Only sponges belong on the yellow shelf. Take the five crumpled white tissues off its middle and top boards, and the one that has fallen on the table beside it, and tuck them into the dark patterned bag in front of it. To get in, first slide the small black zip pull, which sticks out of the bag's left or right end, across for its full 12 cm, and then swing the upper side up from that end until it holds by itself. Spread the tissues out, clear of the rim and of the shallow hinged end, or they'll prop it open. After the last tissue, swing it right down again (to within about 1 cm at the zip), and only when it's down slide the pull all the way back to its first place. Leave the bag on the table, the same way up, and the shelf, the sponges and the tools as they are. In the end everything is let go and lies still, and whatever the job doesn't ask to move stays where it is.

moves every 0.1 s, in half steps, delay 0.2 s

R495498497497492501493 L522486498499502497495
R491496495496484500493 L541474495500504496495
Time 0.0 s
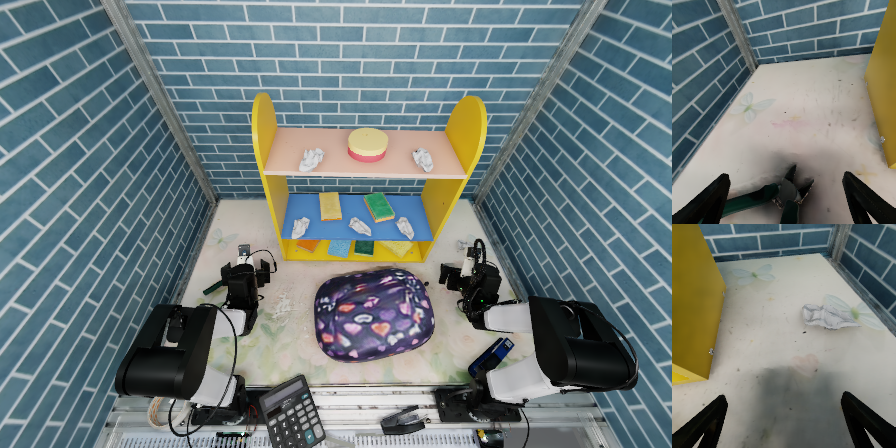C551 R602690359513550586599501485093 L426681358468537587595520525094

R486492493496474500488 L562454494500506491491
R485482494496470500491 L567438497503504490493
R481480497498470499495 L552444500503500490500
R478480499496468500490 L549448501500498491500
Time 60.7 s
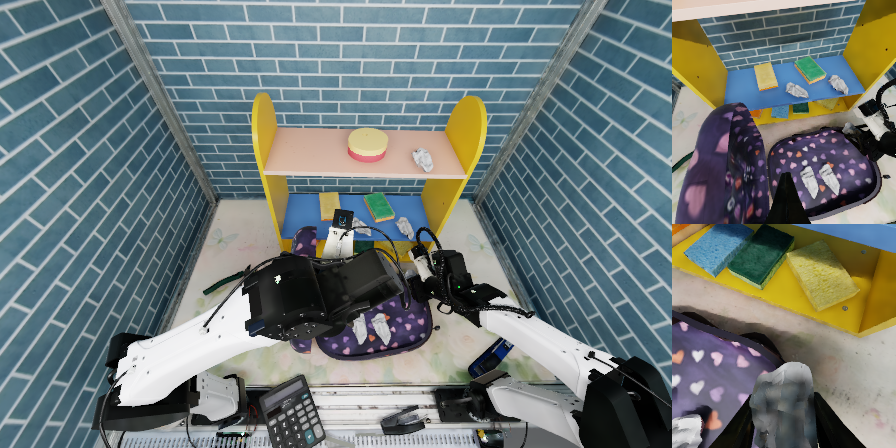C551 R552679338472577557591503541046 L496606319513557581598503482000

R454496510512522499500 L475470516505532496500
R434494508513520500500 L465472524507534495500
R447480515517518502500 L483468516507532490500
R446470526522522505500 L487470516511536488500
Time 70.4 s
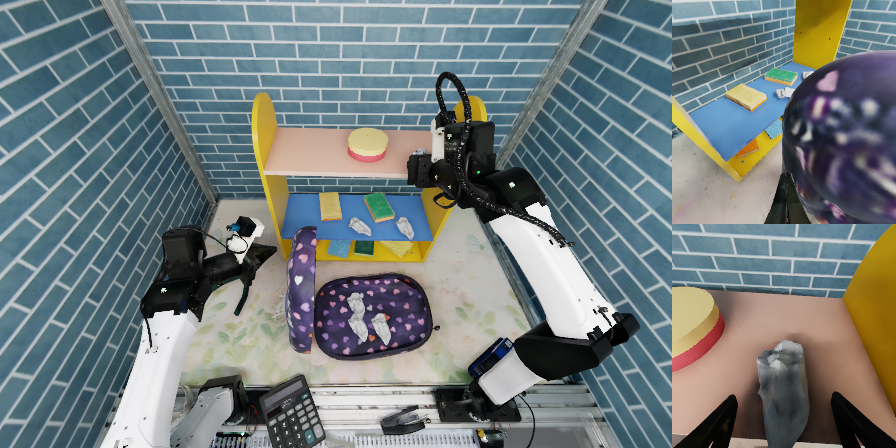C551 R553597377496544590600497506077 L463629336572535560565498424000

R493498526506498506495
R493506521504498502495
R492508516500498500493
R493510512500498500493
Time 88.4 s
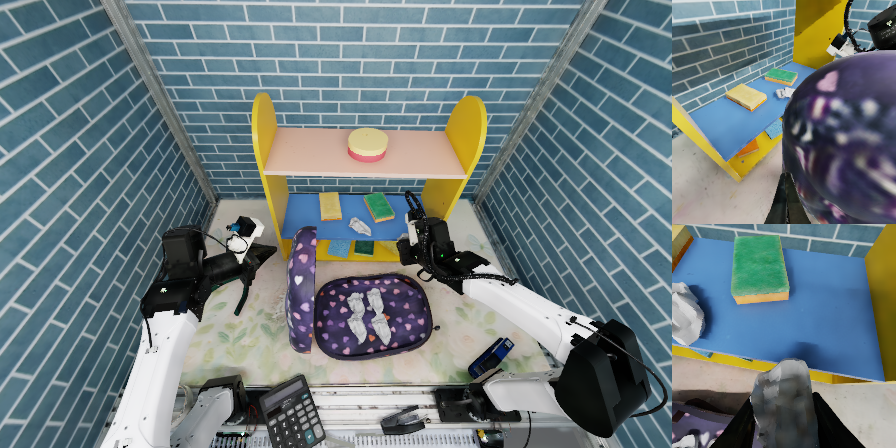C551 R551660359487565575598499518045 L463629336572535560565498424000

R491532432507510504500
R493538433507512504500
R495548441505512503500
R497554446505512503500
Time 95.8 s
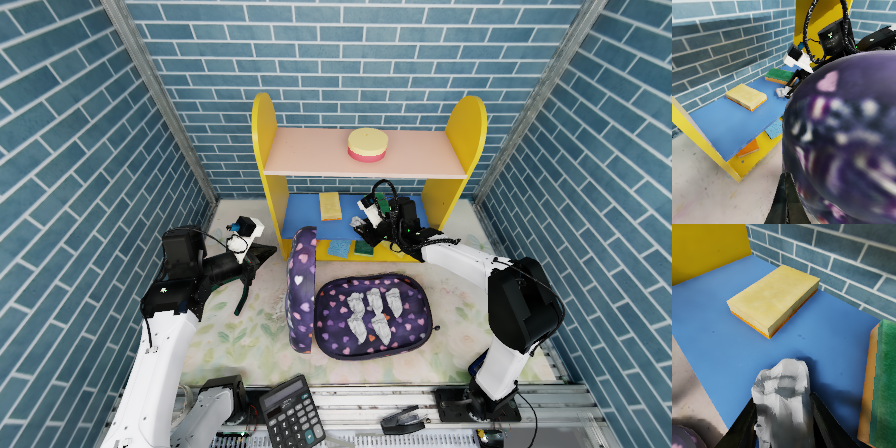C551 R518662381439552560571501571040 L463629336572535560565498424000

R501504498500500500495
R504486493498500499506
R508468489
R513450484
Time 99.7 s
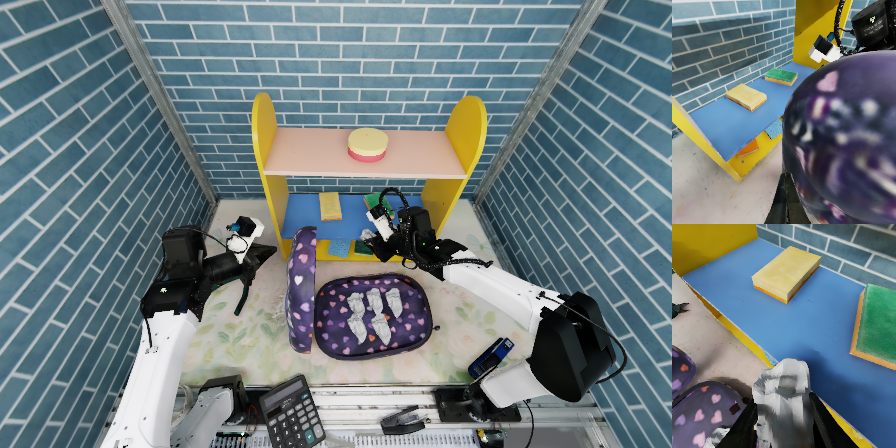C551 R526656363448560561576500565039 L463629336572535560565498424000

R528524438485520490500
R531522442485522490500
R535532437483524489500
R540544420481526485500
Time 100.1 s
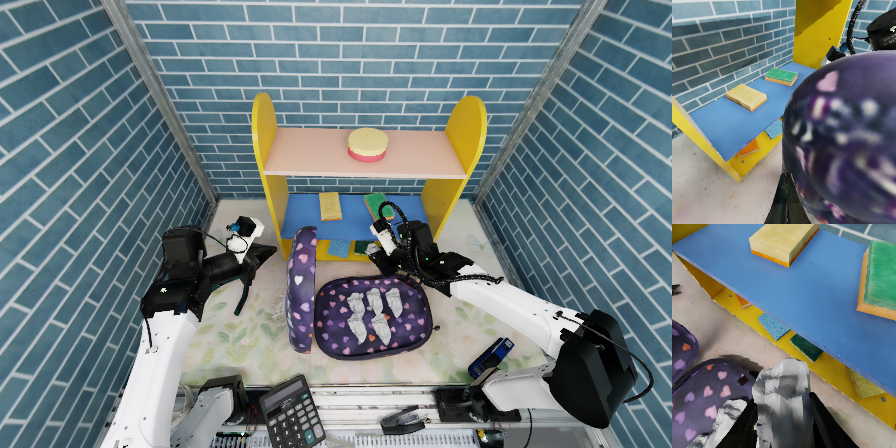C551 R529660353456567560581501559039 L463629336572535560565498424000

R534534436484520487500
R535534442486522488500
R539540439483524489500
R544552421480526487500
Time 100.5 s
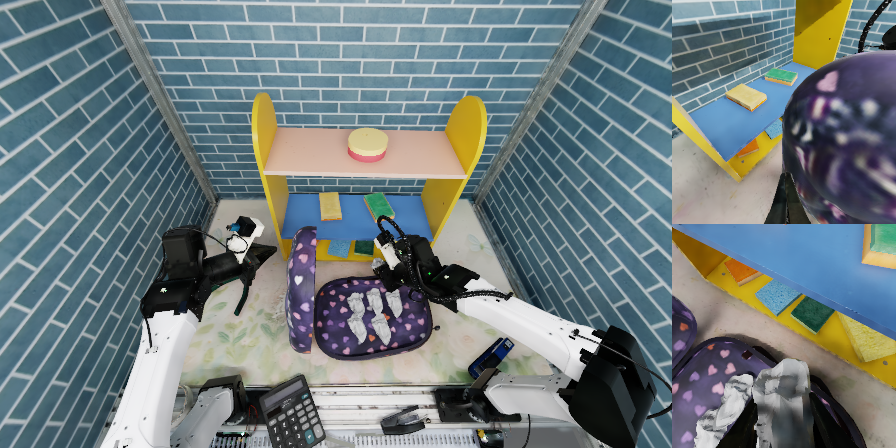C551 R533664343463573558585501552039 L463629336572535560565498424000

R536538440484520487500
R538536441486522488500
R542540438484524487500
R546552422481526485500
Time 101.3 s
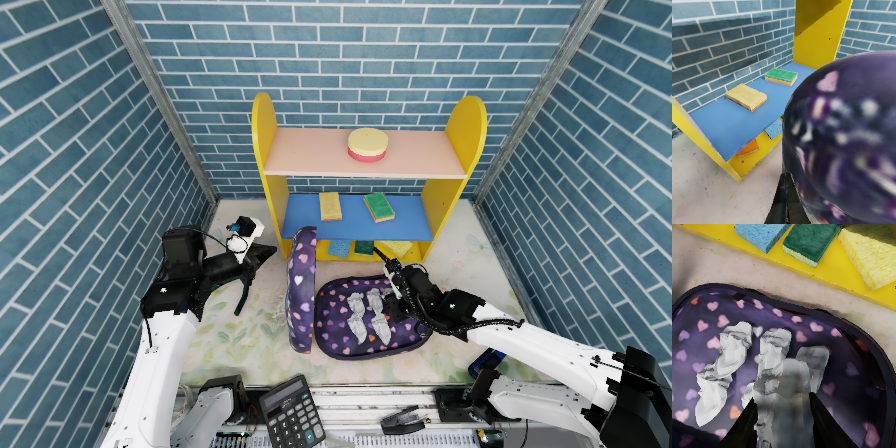C551 R540676324477583550592502539039 L463629336572535560565498424000

R542554443486522488500
R540556454489520487500
R535554464492518489500
R529548475494514490500
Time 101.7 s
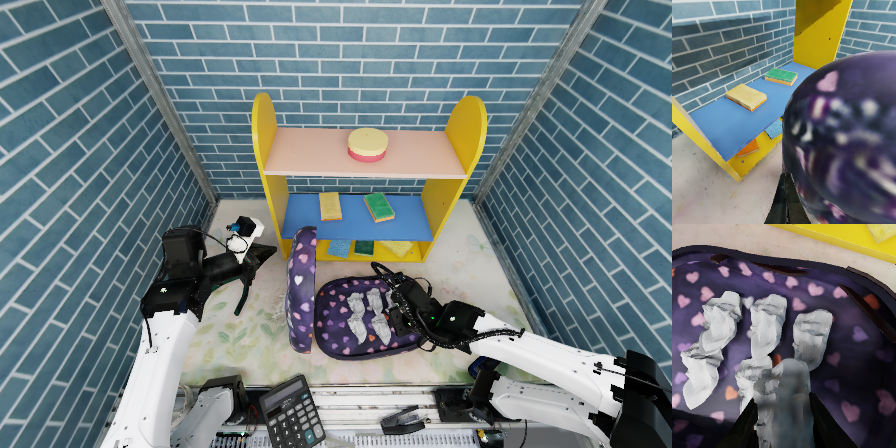C551 R543684315482588544595503532039 L463629336572535560565498424000

R520540488499512493500
R514534496503508495500
R510524498504506493519
R509512500504504493519
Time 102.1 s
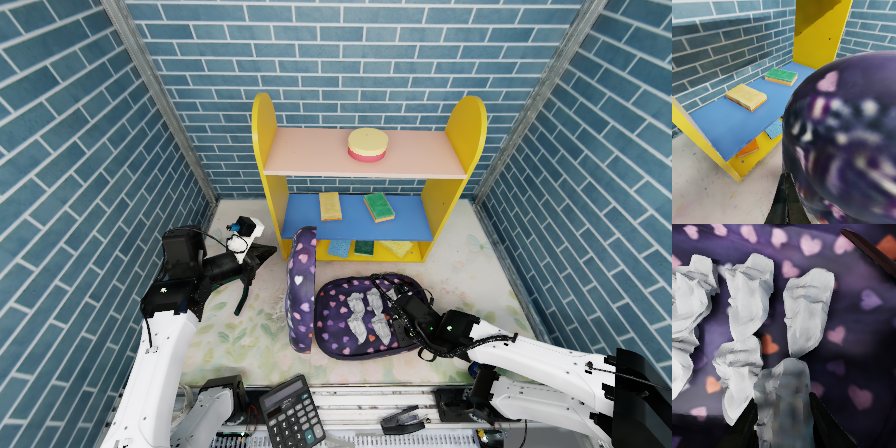C551 R546691311485590542596503528042 L463629336572535560565498424000

R509494500504504493512
R513482498502504492500
R513458493502504492500
R514436491502504492500
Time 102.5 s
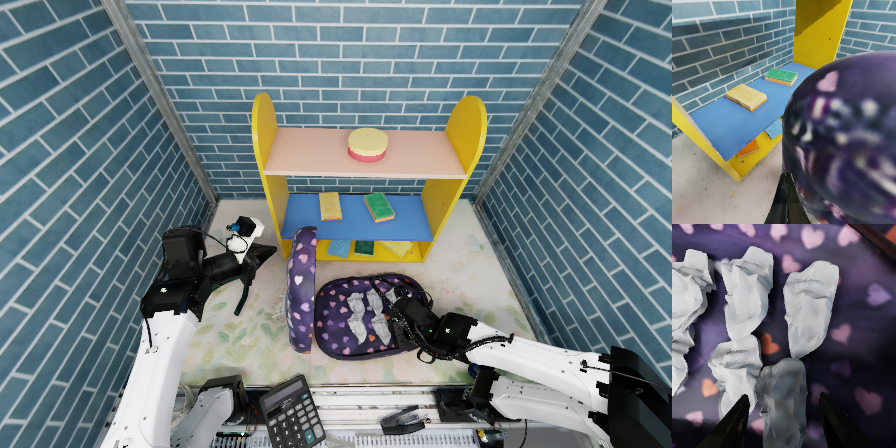C551 R546691311485590542596503528057 L463629336572535560565498424000

R514422491504504493500
R520428488501504489500
R525458486499504486500
R526482489499504484500
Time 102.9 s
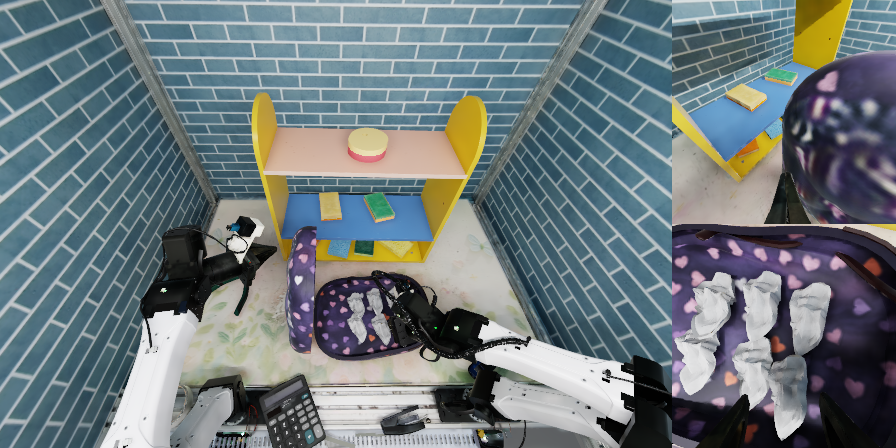C551 R544680311482588544596506528057 L463629336572535560565498424000

R525498491499504484500
R522498493500504487500
R518496496501504489500
R516494499503504490500
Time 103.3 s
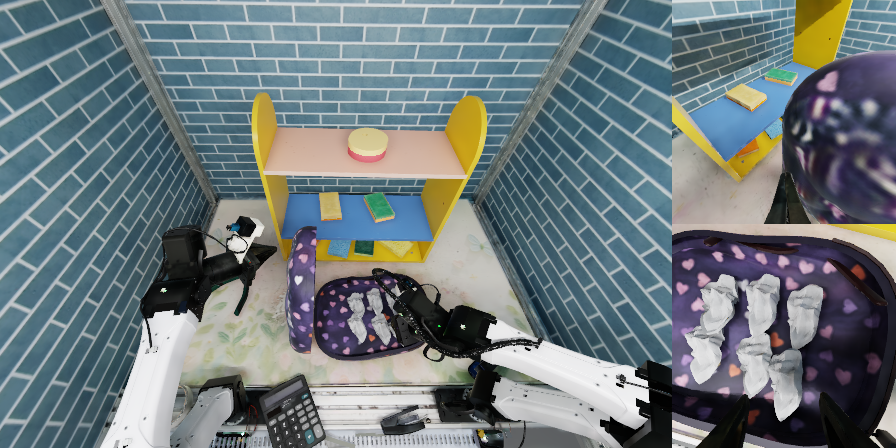C551 R546678309485589542596503528057 L463629336572535560565498424000

R512494499502504492500
R508494502
R504498502
hold
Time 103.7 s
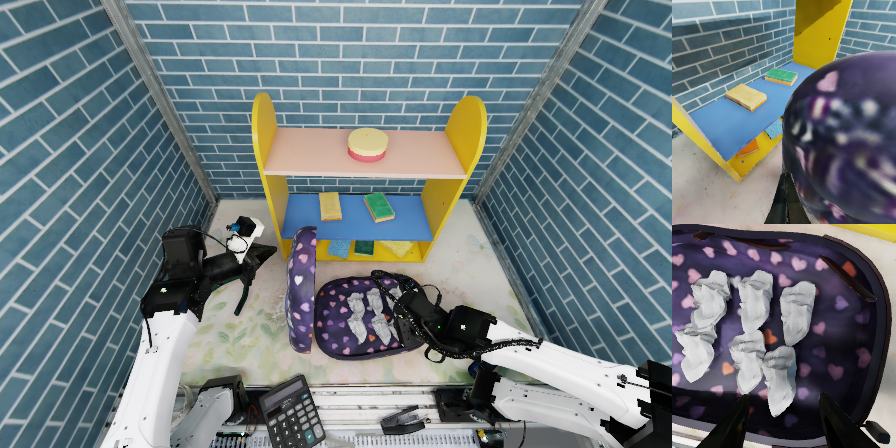C551 R547678309488589543596500527057 L463629336572535560565498424000

hold
hold
hold
hold
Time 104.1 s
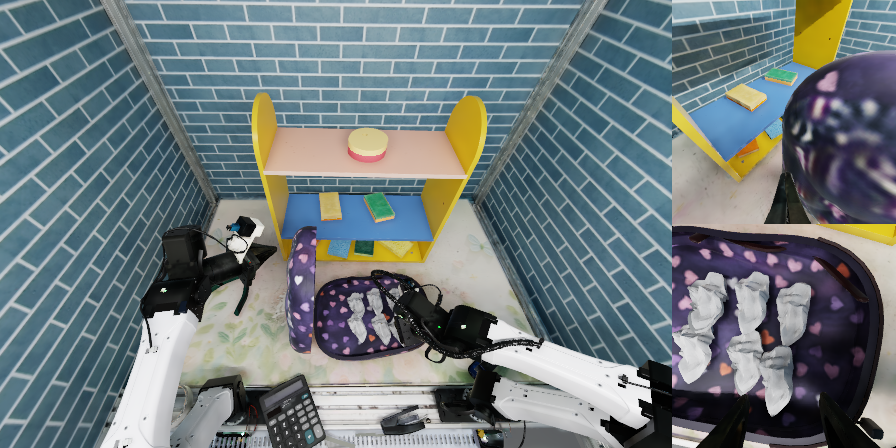C551 R548678309490589544597499526057 L463629336572535560565498424000

hold
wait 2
R492488502507492504495
R488476505512484507495
R480458508522474509493
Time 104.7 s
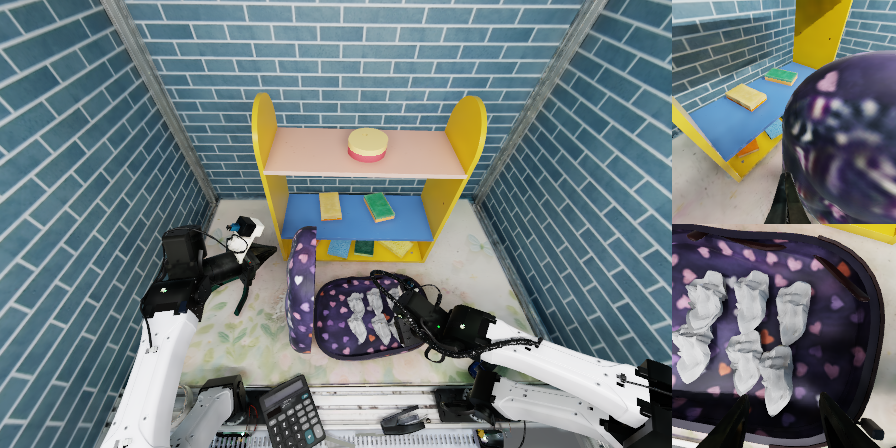C551 R548677309489589544596498527055 L463629336572535560565498424000

R476446512531466514493
R470440514535460514493
R472444515535458514493
R470450514535456514493
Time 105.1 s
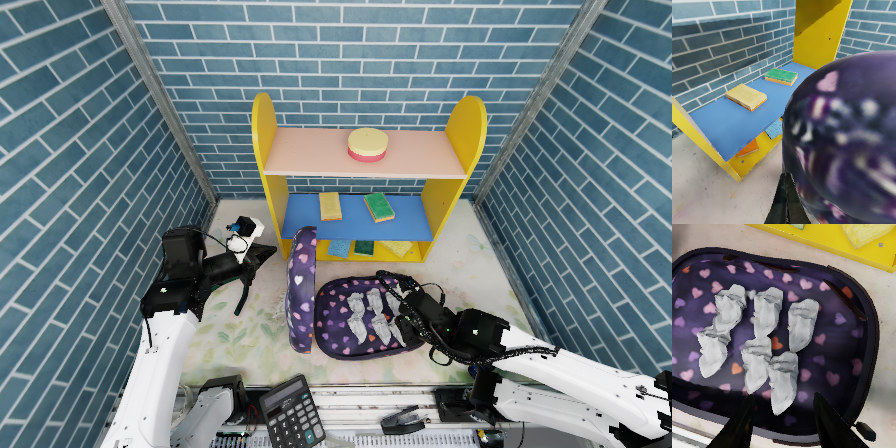C551 R545670310477583552592501538046 L463629336572535560565498424000

R468452513535454516493
R463448510533454520493
R460442511533452524493
R457440509532450526493
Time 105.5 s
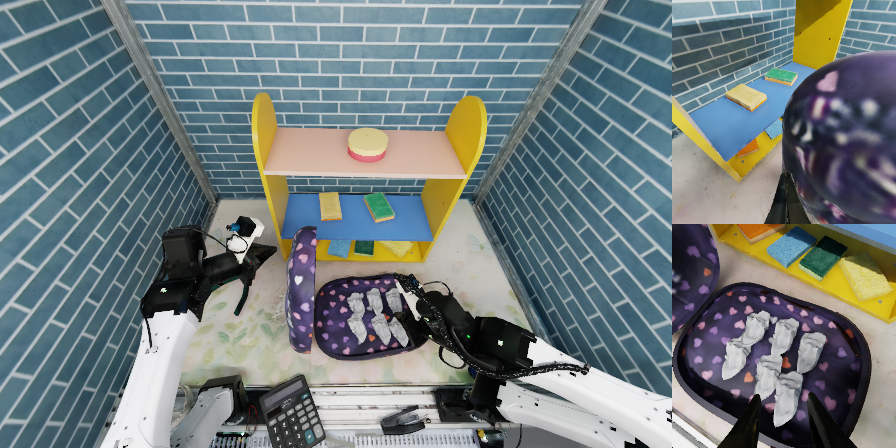C551 R542662312461572558583500556035 L463629336572535560565498424000

R455440508531450528493
R452436506531448530493 L522496501499502502500
R449434502532446533493 L543492500499504502500
R451432499530448534493 L568488500499506502500
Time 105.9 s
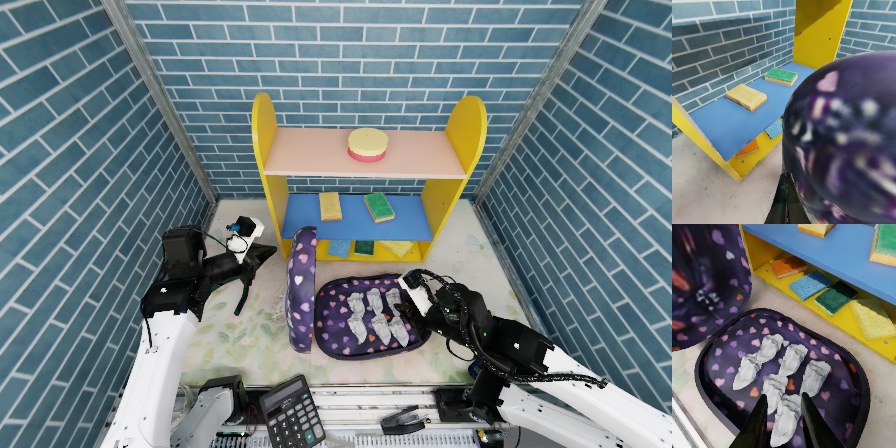C551 R538653315441558557570501571024 L465629335572536559564498423000

R453430495529448536493 L576482506501504503500
R456440493524456531493 L560480511
R462448491522460527493 L561478517503496504500
R464454490520462526494 L565480519503496504500
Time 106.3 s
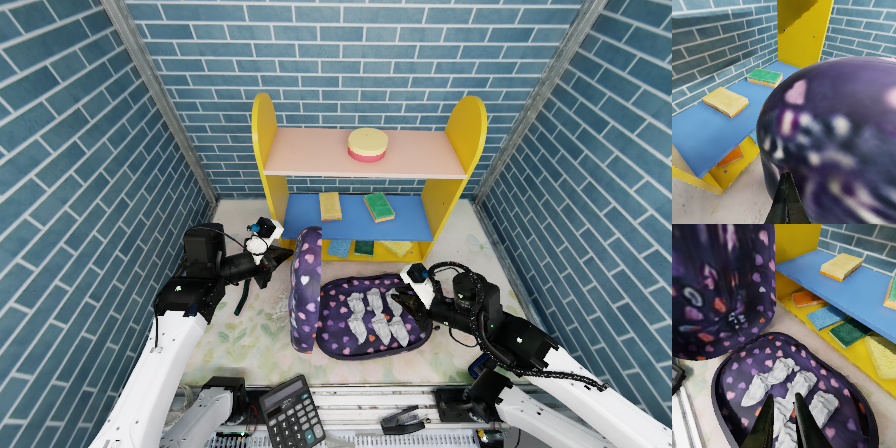C551 R534646317427545551558503581015 L477629333576538553558497419000

R472462492517468523495 L560480518
R477468492517472520495 L562484519504496502500
R481472490514476516495 L567486519504496502500
R485478490513480514500 L563484518505496503500
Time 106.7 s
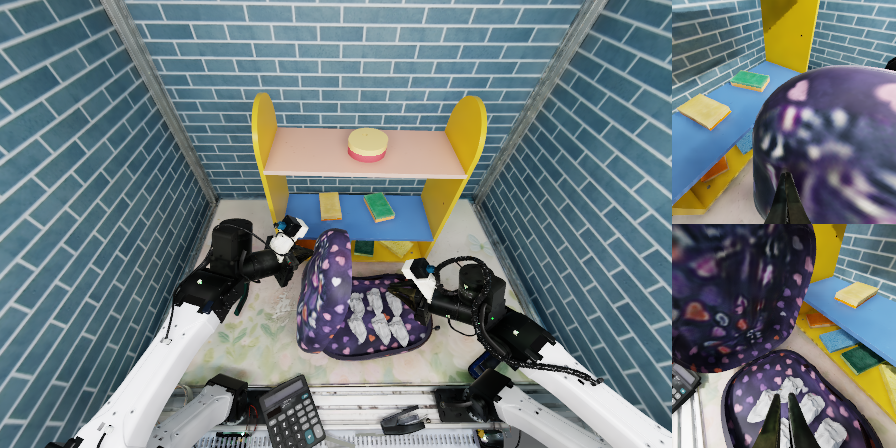C551 R531641317417536544548504588003 L487630334576541550556496417000

R490484493510486510500 L566488517506496501500
R492488494510488507500 L568492518506496501500
R496492495508490506500 L562490519507498499500
R514508499507490504500 L566494521507498499500
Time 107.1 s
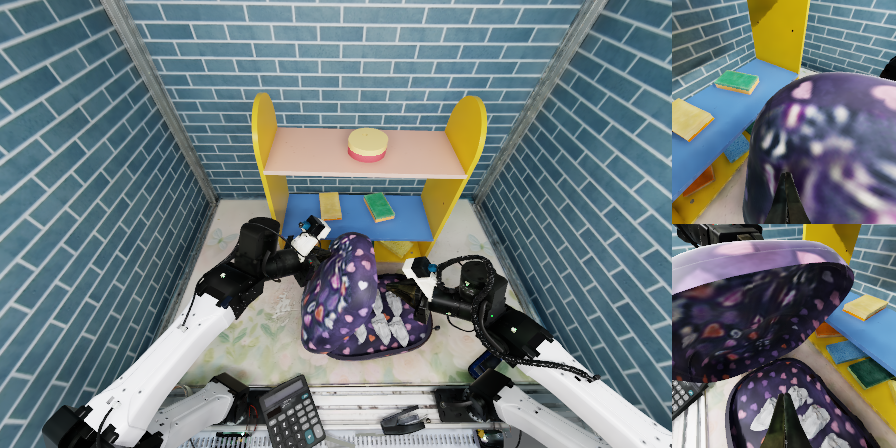C551 R529639316414532540543503590000 L499632333577544546553496415000

R531518501506488501500 L571496520510498498500
R532524499504490497500 L566492517510500498500
R536532492503484495500 L569498516508500498500
R542546488499480493500 L569500519509500496500
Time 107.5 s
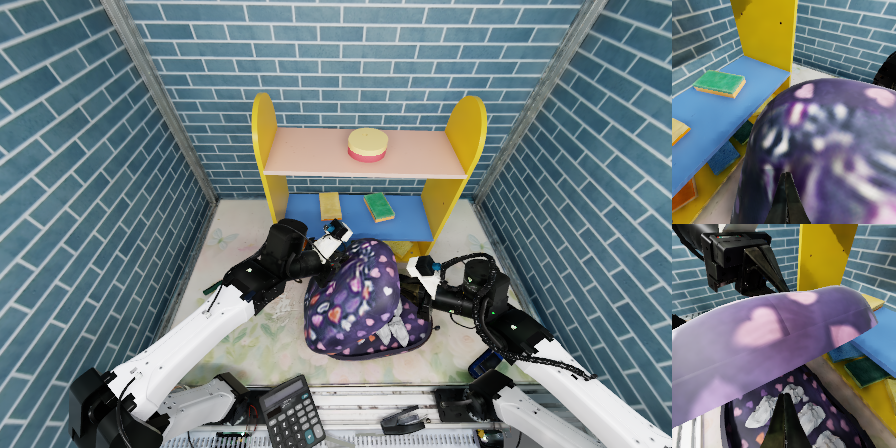C551 R534641319414531540543502590000 L511637333577548542549497413000

R542550488497482494500 L563496518509500496500
R540564485493478492500 L541488522509500496518
R540566480494476490500 L517478527509502496518
R527554478495476493500 L507474524509502496512
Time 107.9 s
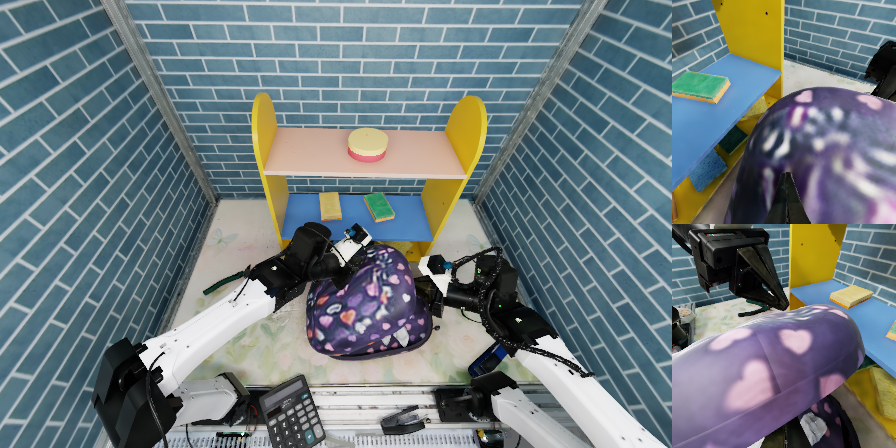C551 R542646322415535539542501591000 L518641335577549541548497412006

R527554478494478494500 L481460524507502495525
R526552477497478496500 L454450528507502495525
R528548481496480498500 L444448525506502497513
R530550482497480496500 L437442516508504498524
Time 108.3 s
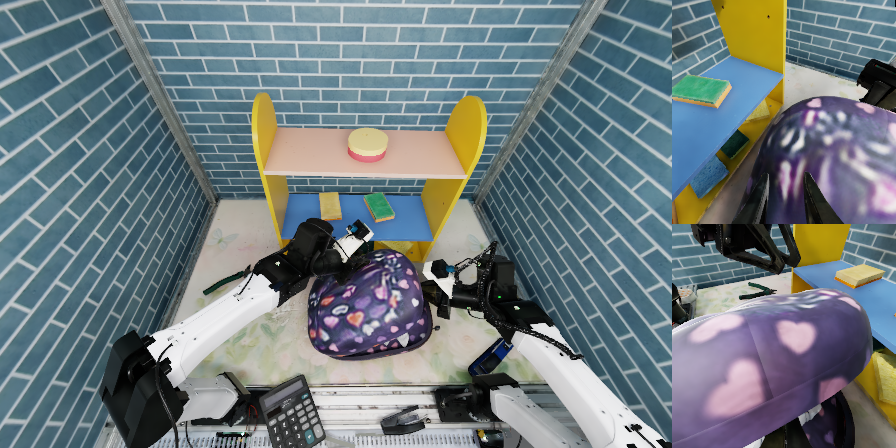C551 R548656322415541533537501593000 L516639339577548542549497413042

R526550480497478496500 L438436506508508498524
R524540481496480498500 L442440503507508499513
R524536481498480499500 L439440504507508499520
R522534480499480497500 L436446502504508500520
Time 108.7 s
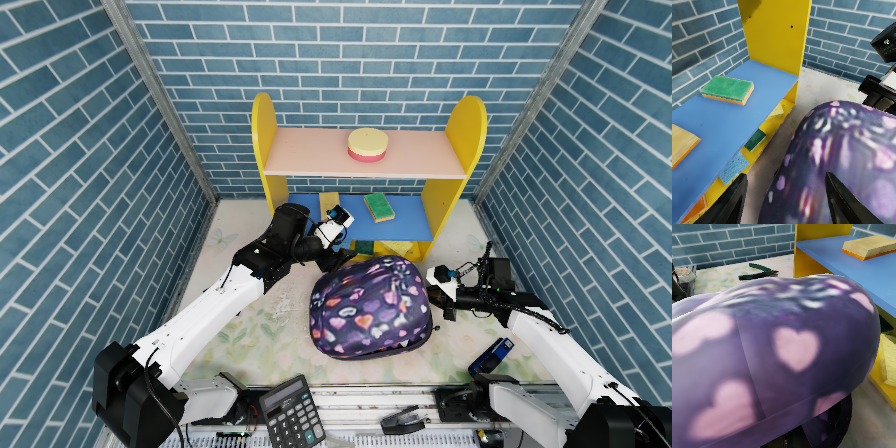C551 R555666323416547528533502595000 L505632344577546544551497414066

R513522480499484502500 L452458497503508499510
R511524479498482499500 L464464492503508499509
R516530479495482497500 L475470487503510499509
R525538482492482494500 L484474487504510500505
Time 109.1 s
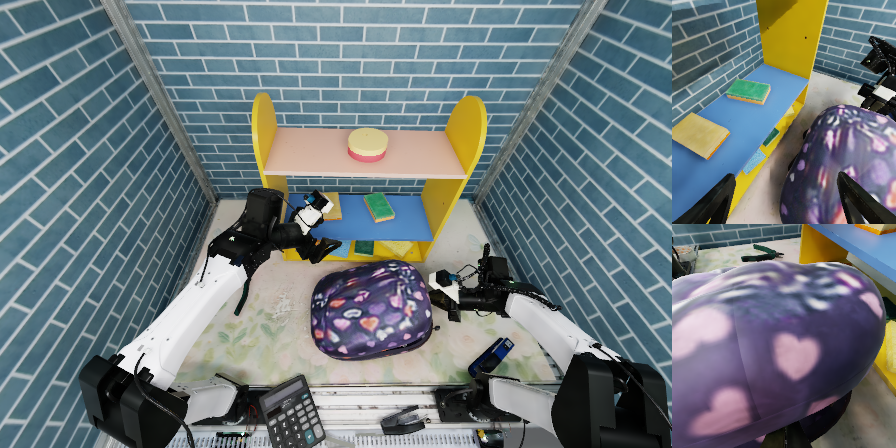C551 R559672323417551522525499597000 L496626347577546544550497414091

R531542480491482491500 L491478491504506500500
R533530477492482489500 L501484489504506500500
R534518475491484491500 L503486490504506500500
R535508473491486491500 L502484492504504500500
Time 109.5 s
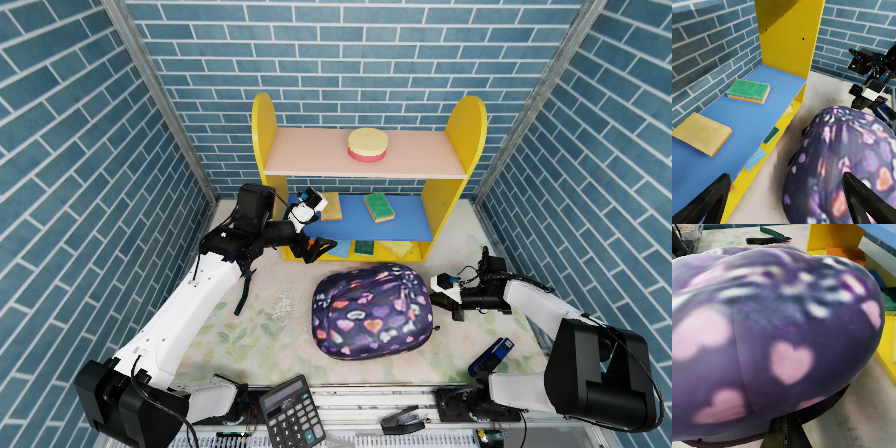C551 R564678324419555517519498598000 L494625346578546542549497413093

R534506470488486493500 L501484494504504500500
R531502458485486490508 L501486494
R530500448483486489508 L500490496
R525494427483488482519 L500494496
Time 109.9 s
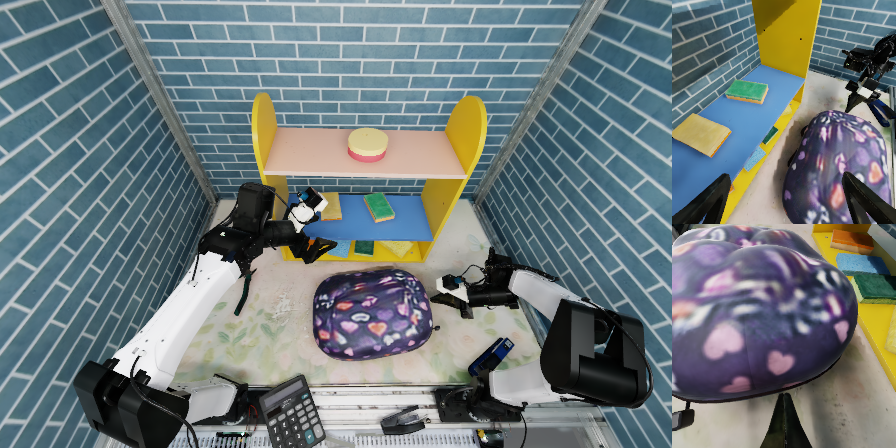C551 R571680325423562514513494599000 L494624346578546542548498412093

R519490417482488479515 L499494497
R514484414482490479508 L501494498
R504486428481492488500
R502494428477494492511
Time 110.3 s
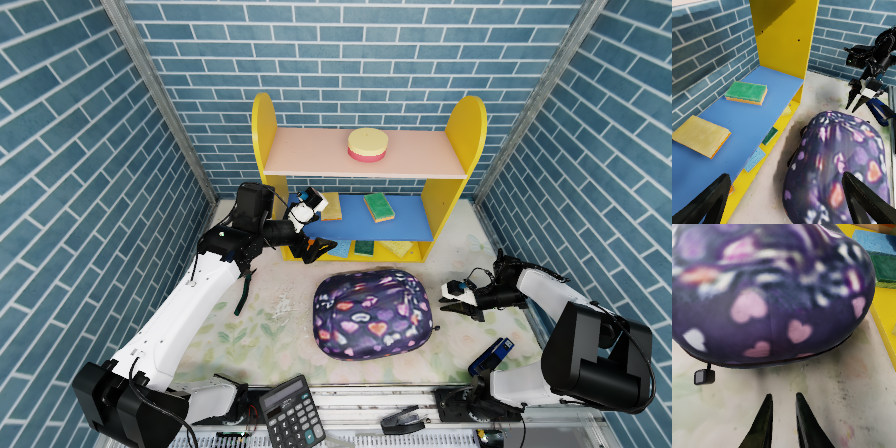C551 R576679320431572511508492599019 L494623345579546542547498412093

R500498432476496494511
R499494434479498493506
R498492436482498495500
R495494436480498499500
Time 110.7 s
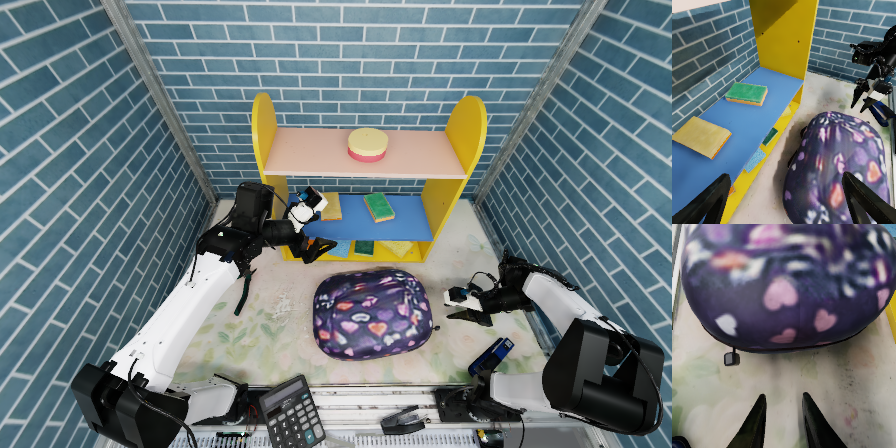C551 R579678316438578509505492600030 L494623345579546542547499412093

R492498442478498502500
R490500442478498502505
R490498442479498500505
R491496441481498501500
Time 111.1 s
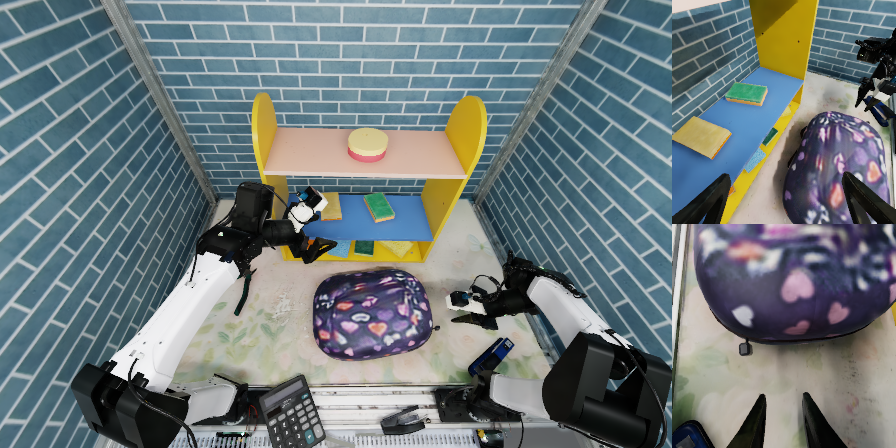C551 R580678313441581508504493600032 L494623345579546542547499412093

R488496446480498503500
R486498450481500506500
R484500453480500508500
R484500458482500509500
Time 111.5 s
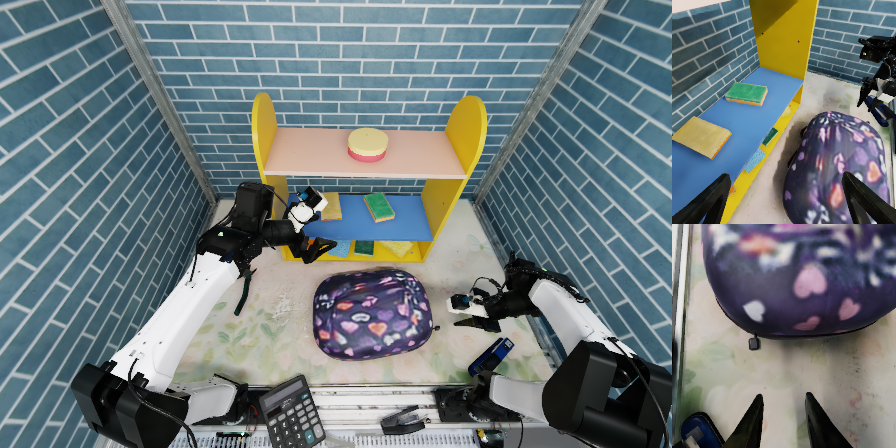C551 R581677312444583507503493600034 L494623345579546542547499412093

R484498458482500509500
R484498458482500509500
R486498463484500509500
R488496471487500507500
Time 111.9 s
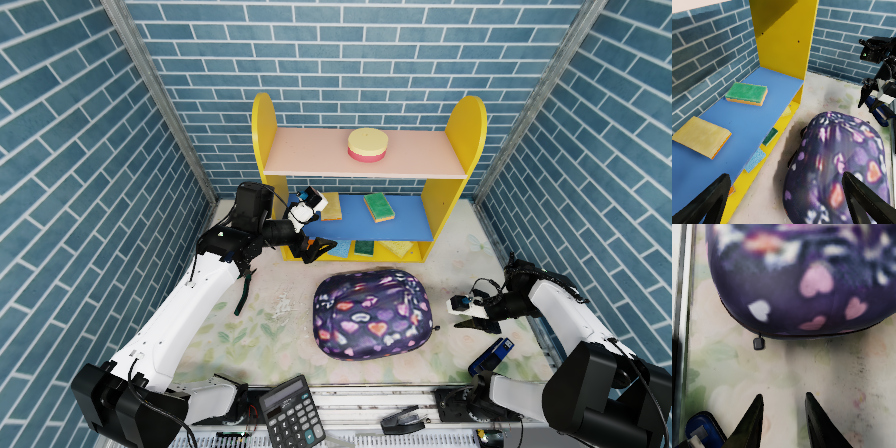C551 R581678310444582505503495600034 L494623345579546542547499412093

R491496482491500504500
R494496490495500504500
R496498495
hold
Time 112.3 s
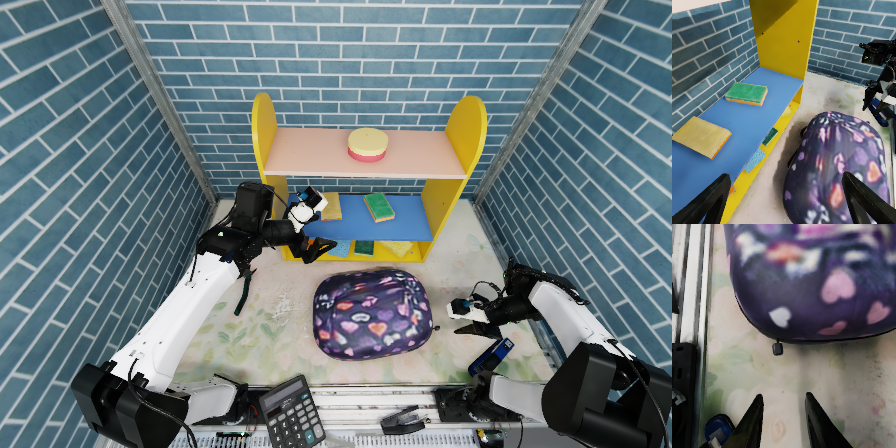C551 R579677306442581501503501600034 L494623345579546542547499412093

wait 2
R498500504
R498500504
R498498504
R500498504
R500498504
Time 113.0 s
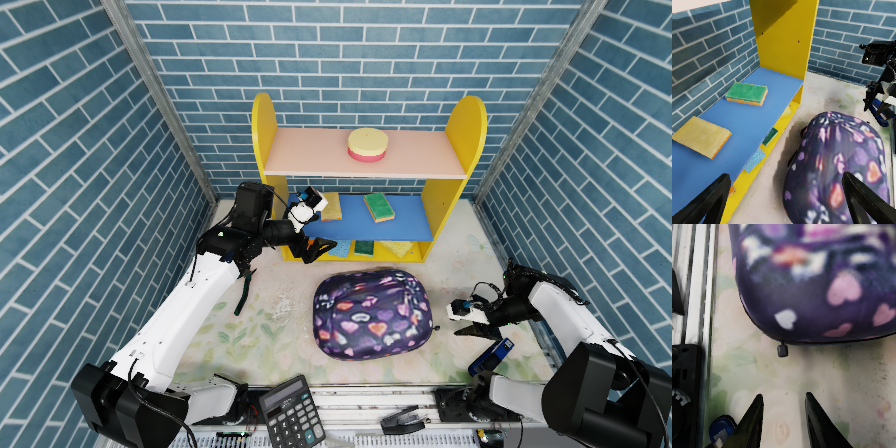C551 R579677306441581500503502600034 L494623345579546542548499412093

hold
hold
hold
hold
